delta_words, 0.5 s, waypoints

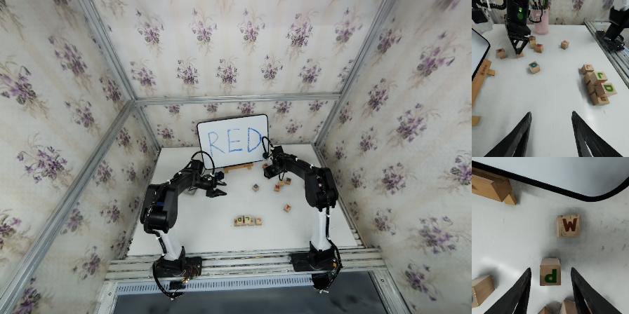R 201 868 622, -20 91 36, 87 0 49, 51. L -62 796 468, 86 51 3, 4 -2 -100, 52. Camera 910, 0 76 66, 100 0 0

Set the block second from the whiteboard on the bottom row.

R right 1 down 17 near 5 tipnear 1 L right 0 open 1
